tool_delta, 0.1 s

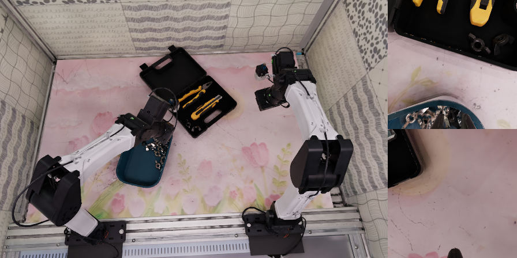R 251 785 424, -8 97 24, 95 1 30, 0. L -100 830 344, 24 89 38, 83 2 -56, 17. Camera 924, 0 92 38, 100 0 0

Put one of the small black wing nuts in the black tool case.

R500500500 L504505483481511527500
